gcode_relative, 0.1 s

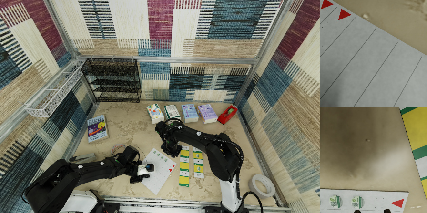R 267 -45 50, -3 -2 -100, -50 -86 3, 23. L 159 83 16, 0 -66 -75, -100 0 -1, 0. Camera -102 -1 834, 69 3 -72, 3 -100 -1

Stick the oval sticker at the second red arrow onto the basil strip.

T1 G91 G1 X-1.6 Y3.7 Z-4.6 A0.0 B0.0 C0.0 S22.4
